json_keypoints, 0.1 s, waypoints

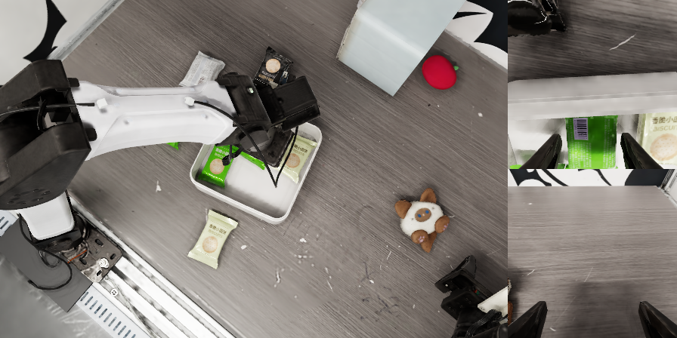R 378 -308 52, 87 -5 -49, -5 -100 2, 85. L 339 142 25, 20 3 -98, 18 -98 1, 55. Camera 145 5 763, 19 15 -97, 62 -79 0
{"right": {"points": [273.7, -301.7, 110.9, 380.8, -255.2, 51.3, 375.8, -360.4, 53.5]}, "left": {"points": [315.0, 138.1, 143.0, 345.8, 104.7, 25.7, 332.3, 178.7, 25.2]}}

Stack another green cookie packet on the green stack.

{"right": {"points": [273.8, -301.6, 111.0, 380.9, -255.2, 51.4, 375.9, -360.4, 53.6]}, "left": {"points": [313.3, 138.5, 135.0, 342.9, 109.0, 17.3, 330.0, 177.2, 17.4]}}
